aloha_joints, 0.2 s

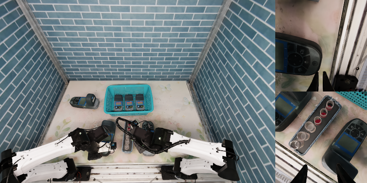R joints 70 66 57 -59 16 32, 129 -80 161, 37 26 -89, 57 -82 0, 49. L joints -56 63 41 -61 4 27, 91 147 79, 1 -15 -99, -99 -12 1, 9. Camera -131 -52 890, 64 -2 -76, -2 -100 1
[-0.975, 1.093, 0.724, -1.068, 0.078, 0.474, 0.10, 1.227, 1.154, 1.000, -1.024, 0.271, 0.565, 0.52]

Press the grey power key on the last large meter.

[-0.981, 1.094, 0.703, -1.014, 0.027, 0.429, 0.00, 1.227, 1.153, 1.000, -1.024, 0.271, 0.565, 0.53]
